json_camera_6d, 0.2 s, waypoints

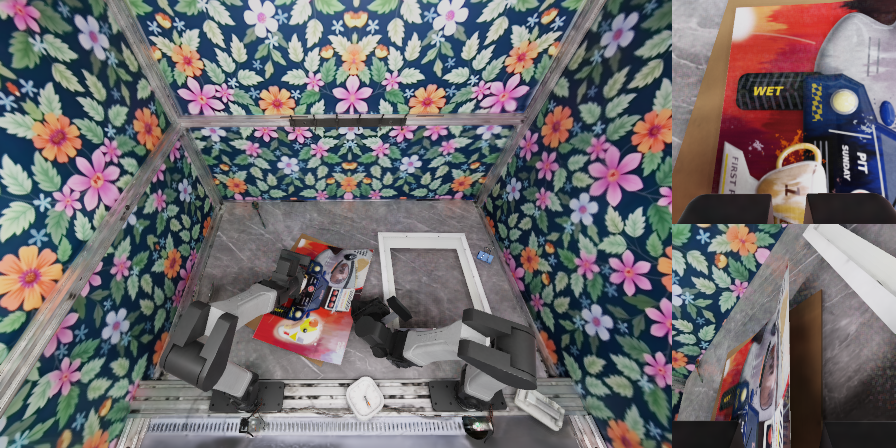R 58 257 878, -16 -51 85, 60 63 49, 11. L -147 226 955, 11 0 99, 96 27 -10, 0. Camera 903, -1 -63 -78
{"right": {"position": [0.058, 0.257, 0.878], "rotation": [0.784, -0.586, -0.205, 0.601, 0.633, 0.487], "gripper": 0.011}, "left": {"position": [-0.147, 0.226, 0.955], "rotation": [0.265, -0.964, -0.027, 0.958, 0.266, -0.104], "gripper": 0.000}}

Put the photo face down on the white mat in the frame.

{"right": {"position": [0.056, 0.251, 0.870], "rotation": [0.841, -0.522, -0.144, 0.506, 0.662, 0.553], "gripper": 0.000}, "left": {"position": [-0.145, 0.201, 0.931], "rotation": [0.259, -0.965, -0.028, 0.954, 0.261, -0.146], "gripper": 0.000}}
